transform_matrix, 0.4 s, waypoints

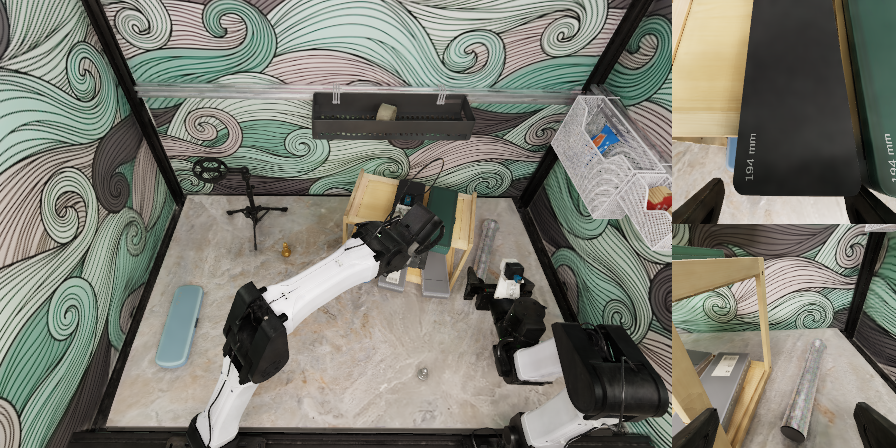R 371 -320 138, 99 -5 -11, -4 -100 2, 95. L 391 -77 224, 67 -17 -72, -26 -96 -2, 87. Camera -121 67 899, 64 -1 -76, 0 -100 1
right matrix: 0.109 -0.045 0.993 0.371 0.016 -0.999 -0.047 -0.320 0.994 0.021 -0.108 0.138; gripper: 0.095
left matrix: 0.690 -0.263 0.675 0.391 -0.200 -0.965 -0.171 -0.077 0.696 -0.017 -0.718 0.224; gripper: 0.087

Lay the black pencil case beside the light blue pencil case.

left matrix: 0.670 -0.273 0.691 0.419 -0.191 -0.962 -0.195 -0.090 0.718 -0.001 -0.696 0.232; gripper: 0.085
